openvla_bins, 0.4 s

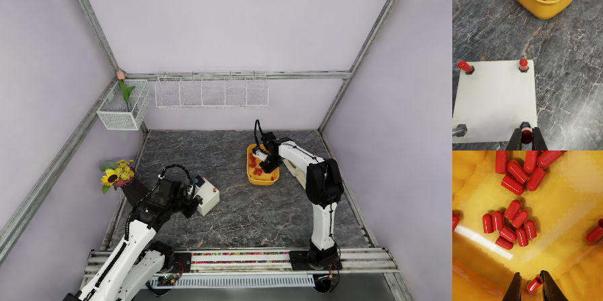R 215 104 979, -4 53 84, 76 -54 37, 21. L -112 198 755, 50 9 86, 69 56 -46, 8. Camera 877, 0 -63 -78

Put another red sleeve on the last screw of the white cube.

128 138 137 131 123 119 58 128 128 128 128 128 128 9
